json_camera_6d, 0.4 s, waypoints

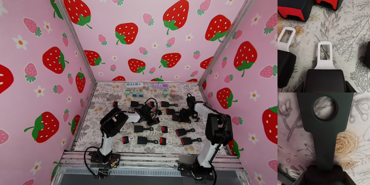R 349 221 951, -27 55 79, -26 75 -61, 47. L 144 233 949, 70 34 63, 19 76 -62, 53. Camera 903, -1 -63 -78
{"right": {"position": [0.349, 0.221, 0.951], "rotation": [0.927, 0.370, 0.060, -0.259, 0.747, -0.613], "gripper": 0.047}, "left": {"position": [0.144, 0.233, 0.949], "rotation": [0.686, -0.559, -0.466, 0.195, 0.759, -0.622], "gripper": 0.053}}

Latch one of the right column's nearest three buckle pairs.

{"right": {"position": [0.344, 0.226, 0.941], "rotation": [0.954, 0.264, 0.142, -0.118, 0.766, -0.632], "gripper": 0.035}, "left": {"position": [0.175, 0.232, 0.937], "rotation": [0.707, -0.500, -0.501, 0.101, 0.772, -0.628], "gripper": 0.040}}
